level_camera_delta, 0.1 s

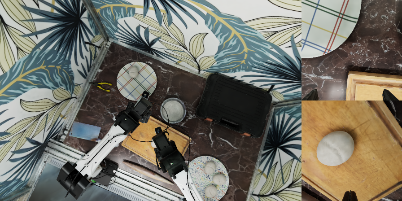R 71 792 -125, -4 100 5, 93 2 36, 0. L -53 799 74, 12 94 33, 91 2 -41, 79. Camera 909, 0 99 15, 100 0 0

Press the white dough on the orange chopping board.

R473513513495502497500 L497499545503497496501
